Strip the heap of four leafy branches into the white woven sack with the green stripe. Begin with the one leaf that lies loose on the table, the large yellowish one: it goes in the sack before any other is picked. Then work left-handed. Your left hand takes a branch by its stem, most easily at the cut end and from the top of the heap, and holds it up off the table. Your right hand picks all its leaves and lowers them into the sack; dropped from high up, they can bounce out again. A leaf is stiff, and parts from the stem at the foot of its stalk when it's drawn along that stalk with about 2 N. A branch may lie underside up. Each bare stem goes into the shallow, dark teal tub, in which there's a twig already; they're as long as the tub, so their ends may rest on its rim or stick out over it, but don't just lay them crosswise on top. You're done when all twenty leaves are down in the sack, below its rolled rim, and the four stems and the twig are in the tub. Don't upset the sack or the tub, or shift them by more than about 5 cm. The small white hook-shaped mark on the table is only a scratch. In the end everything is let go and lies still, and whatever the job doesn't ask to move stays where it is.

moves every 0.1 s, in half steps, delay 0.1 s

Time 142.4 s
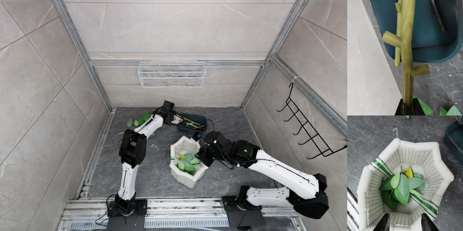C550 R530668330455580539567501575037 L502698413527576559463565433009

L537510553518476521492
L532512543516478519492
L523512536514478519492
L511504533514478517492
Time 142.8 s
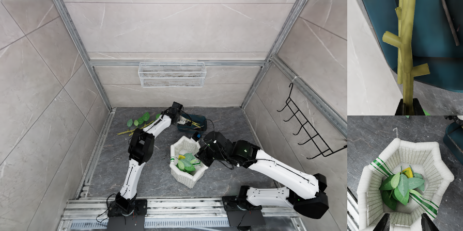C550 R530669330455580539567501575037 L510704417517576562460563433009

L503498534515478515492
L501496530515480513492
L496490526513482509492
L498490524513484509492
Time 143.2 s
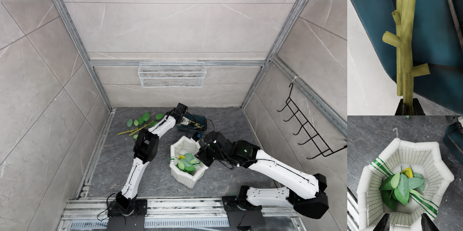C550 R530669330455580539567501575037 L512707420510576564460562433009

L498488524515484509492
L500492526515484511492
L504496524515484511492
L500492522513486509492
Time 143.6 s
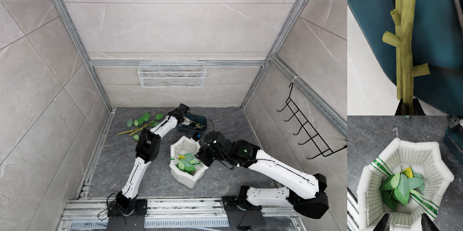C550 R530669330455580539567501575037 L513708421506575566459562433009

L496488520513486509492
L494484521513486507492
L494480523514486505492
L494482519512488505492
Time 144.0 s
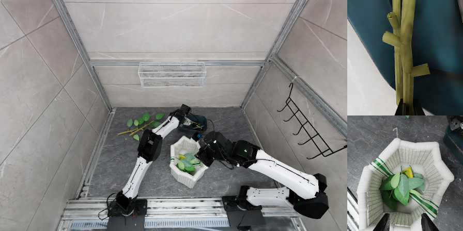C550 R530669330455580539567501575037 L514709422503575566459561433009

L493484517512488505518
L495482516512488503518
L495482516512490503514
L497484514510492503500
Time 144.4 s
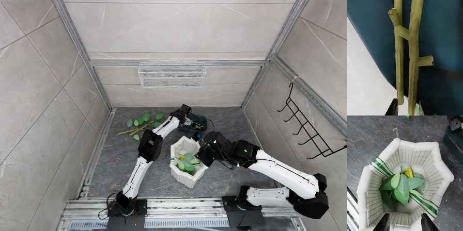C550 R530669330455580539567501575037 L514709422500574568460562433025

L497488512508494501500
L497490510506496499500
L499494506
L500496504
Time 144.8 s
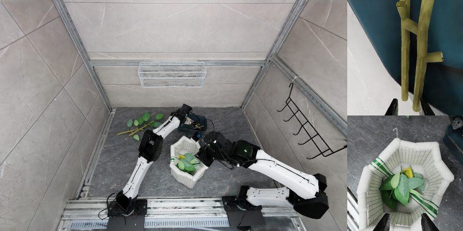C550 R530669330455580539567501575037 L513707423498572569461563433025

L500498504
hold
hold
hold
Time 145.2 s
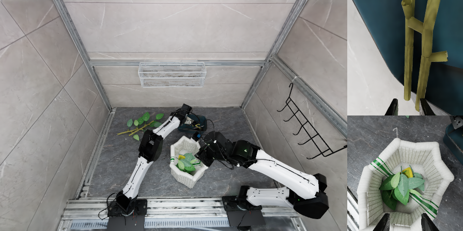C550 R530668330455580539567501575037 L513707424498571570461564434025

hold
hold
L487490485491490493500
L475478470484480483500
L455474464480474478500
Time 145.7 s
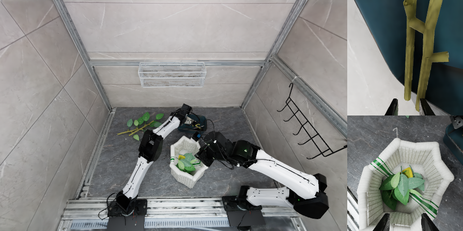C550 R530668330455580539567501575037 L513708423497572569465564432025

L441464463478474476500
L425450468480474476500
L417446471482474476500
L419452469482476478500
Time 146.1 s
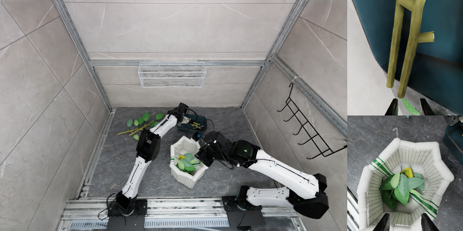C550 R530668330455580539567501575037 L503706420496579561481560422025

L425464464480478480500
L428472462478480482500
L428474462478480482500
L426472460478482482500
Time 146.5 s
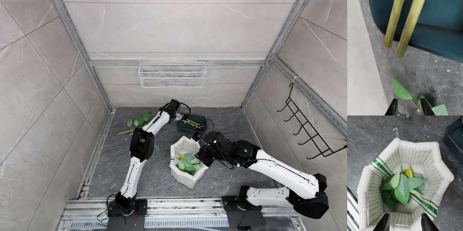C550 R530668330455580539567501575037 L492705419496584554496554416025

L426470460480482482500
L428468458480482482500
L432468456480482482500
L434470454480482480500
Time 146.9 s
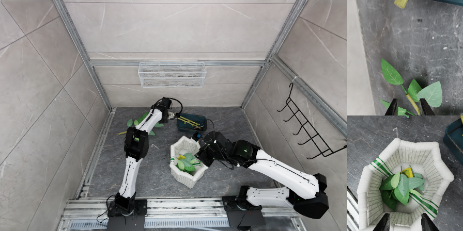C550 R530668330455580539567501575037 L481704417496588548508548413025

L433474452478482480500
L431476452478482480500
L433476452478482482500
L435478448478482482505
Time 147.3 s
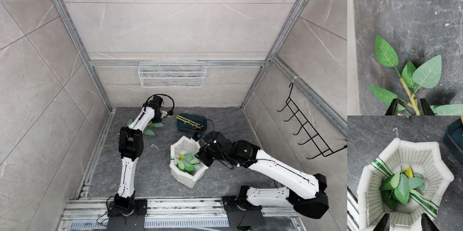C550 R530668330455580539567501575037 L469703415498591541522540411025

L437480445478482480505
L439482445478484480500
L439482445478484480500
L441484445478484480500
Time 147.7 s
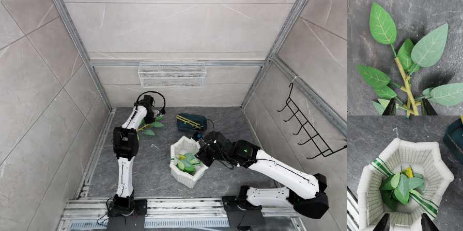C550 R530668330455580539567501575037 L456703411502594533536530412030

L443486445478484480500
L445488445480484480500
L445490445480484480500
L447492444480484478506
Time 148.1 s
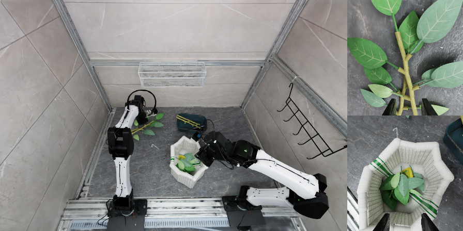C550 R530668330455580539567501575037 L445705408505596526547521414030

L447492446480484478506
L451496448482486478500
L460498451482488479500
L476500456484492481500
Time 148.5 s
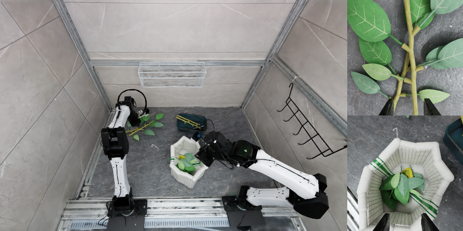C550 R530668330455580539567501575037 L435706405509597522556514418035

L486502457484494483500
L492504459484496483500
L494504460485496485500
L494506460485496485500
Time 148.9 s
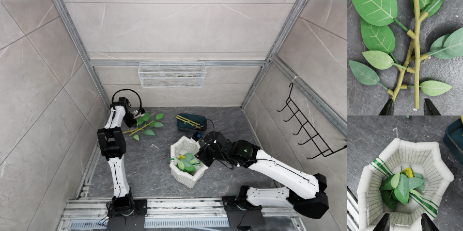C550 R530668330455580539567501575037 L429706403513597521561509421035

L497508462485498485500
L501508464485498485500
L501510464485498487500
L503512466485498487500
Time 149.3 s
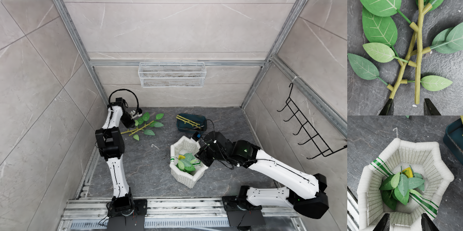C550 R530668330455580539567501575037 L426706402514597520563507423035

L503512466485500487500
L505512465485500487500
L507512467485500487500
L511512469485502489500
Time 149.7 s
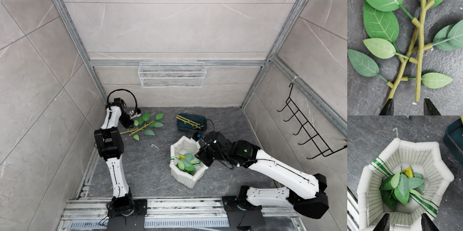C550 R530668330455580539567501575037 L425706402515597520564506424035

L513512471485502489500
L514510473487502489500
L514508473487502491500
L510506477489502491500
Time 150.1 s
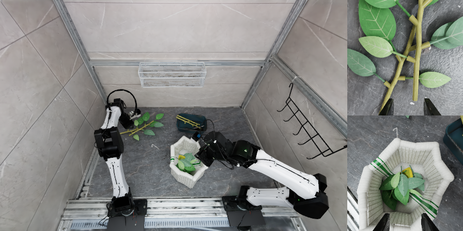C550 R530668330455580539567501575037 L425707400517597518564503424035

L507504483492502495500
L503502490
hold
L500494502
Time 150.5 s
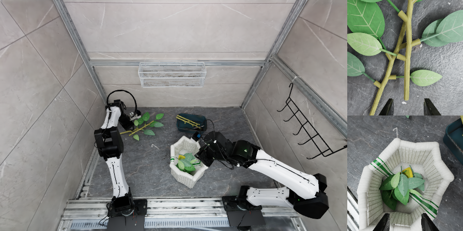C550 R530668330455580539567501575037 L426708397520597513565497424035

L500494504
L500496504
hold
hold
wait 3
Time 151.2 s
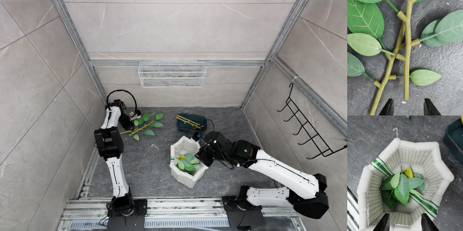C550 R530668330455580539567501575037 L426708398520597513564497423035

hold
L500520502502504500500
L500544504504510500500
L500566502502512500500
L502576498502510498500
L500572504502506498500
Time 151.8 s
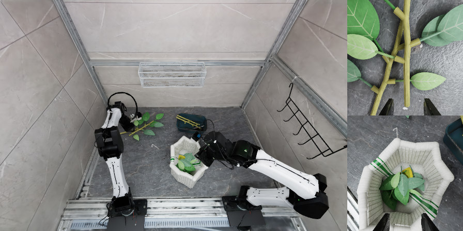C550 R530668330455580539567501575037 L427714397520597513560498420035

L500570504
L498558504
L500548502
L500534500
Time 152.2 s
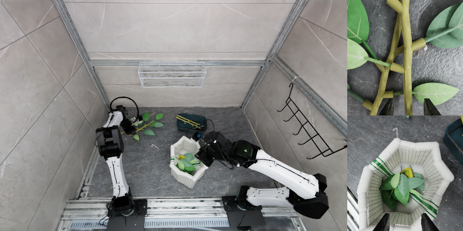C550 R530668330455580539567501575037 L427721398520597513559498419035

L500524498
L501520494
L501520490
L501520490
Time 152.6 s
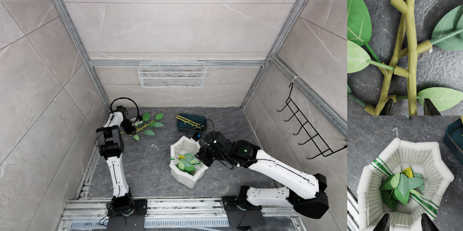C550 R530668330455580539567501575037 L426722399520597515559500419035

L501520488
L501518490496500498464
L499512494498500498464
L500506498500500500486
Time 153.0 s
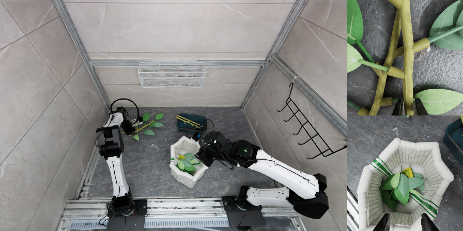C550 R530668330455580539567501575037 L427724398521597513559498419008

L500502500500500500492
L500502500500500502492
L500500500500500502492
L500480500
L500460500
L500416500
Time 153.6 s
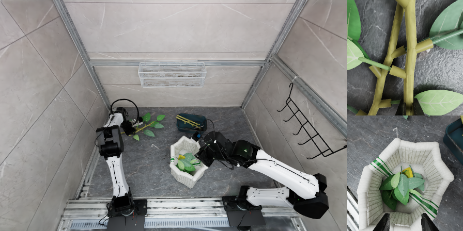C550 R530668330455580539567501575037 L427724398522597513559498419008

L498374500
L498388500
L501422492
L504460480
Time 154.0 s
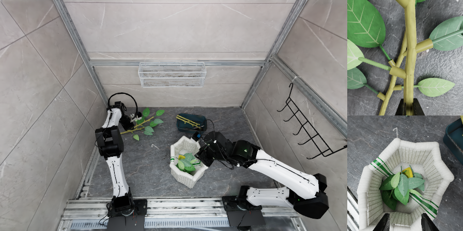C550 R530668330455580539567501575037 L426713400521597515559499419008

L503466484
L499466492
L500464498
L498464500
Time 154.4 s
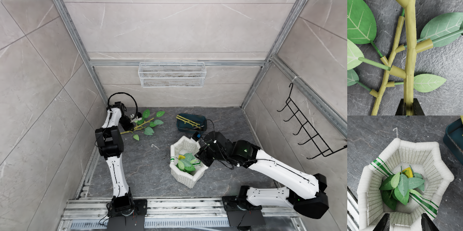C550 R530668330455580539567501575037 L427713397522597510559495419008

L498466504506500503492
L498472504506500503492
L498484504
hold
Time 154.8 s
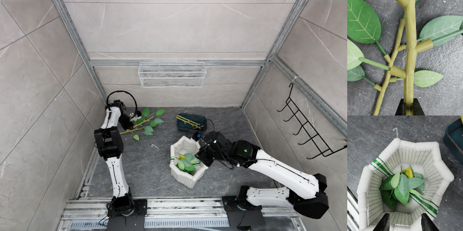C550 R530668330455580539567501575037 L426708398521597514559499419009

L498506500
L500508500
L500506500
L500506500
L500506500
L500506500
L500506500
L500506500
L502506500
L511492485505496488492
L519476470512490479492
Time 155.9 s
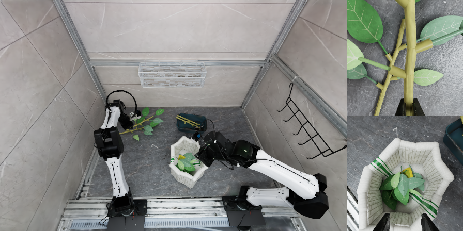C550 R530668330455580539567501575037 L426708398521597514559499419009

L534466457518488472492
L539448460525486470492
L544448470530486471492
L548460472525488470492
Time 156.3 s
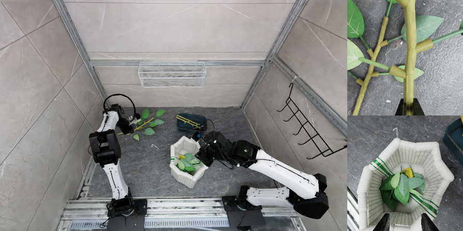C550 R530668330455580539567501575037 L430706388529594518563496422008

L550472472521488470492
L550474472521488470492
L549474468521488470492
L549470468521490470492
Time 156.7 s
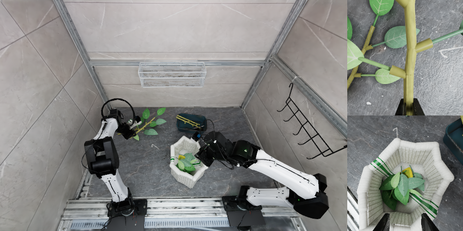C550 R530668330455580539567501575037 L437703380537589526567494426008

L550468470521490470492
L552470469521490470492
L551472467521490470492
L551470465521492470492
